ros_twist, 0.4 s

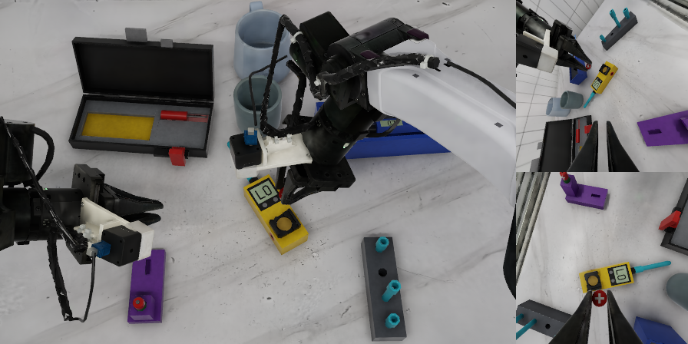R 312 -35 95, -21 43 -88, 95 29 -9, 19. L 268 137 124, 26 -80 -55, -75 19 -63, 10. Camera 10 -4 703, 47 1 -88, 0 -100 -1

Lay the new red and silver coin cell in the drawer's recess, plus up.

right_twist: {linear: {x: -0.012, y: 0.015, z: -0.018}, angular: {x: -0.16, y: -0.31, z: 0.37}}
right_gripper: {position: 0.013}
left_twist: {linear: {x: 0.000, y: 0.000, z: 0.000}, angular: {x: 0.00, y: 0.00, z: 0.00}}
left_gripper: {position: 0.009}
